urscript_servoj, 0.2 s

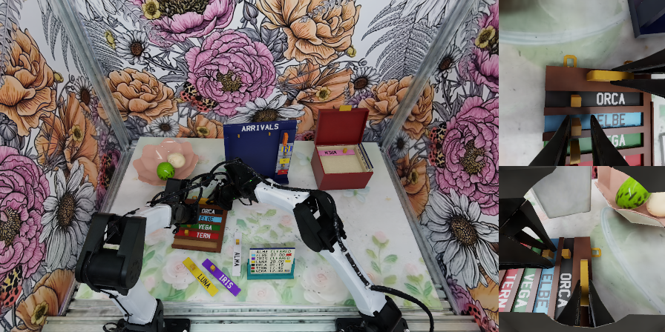R joints 41 149 120 -19 -33 -30, 418 183 33, 8 78 -63, 99 -10 0, 10. L joints -7 96 46 -12 7 -6, 360 241 29, 46 -17 -87, -9 -98 15, 25. Camera -140 58 887, 65 -2 -76, -1 -100 2
servoj([0.7214, 2.6054, 2.0988, -0.3232, -0.5691, -0.5210]) # right
rq_move(228) # right
servoj([-0.1157, 1.6681, 0.8071, -0.2145, 0.1230, -0.0980]) # left
rq_move(184) # left

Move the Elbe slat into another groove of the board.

servoj([0.7204, 2.5993, 2.0844, -0.3106, -0.5541, -0.5056]) # right
rq_move(255) # right
servoj([-0.0936, 1.5497, 0.8184, -0.3562, 0.1371, -0.0453]) # left
rq_move(182) # left
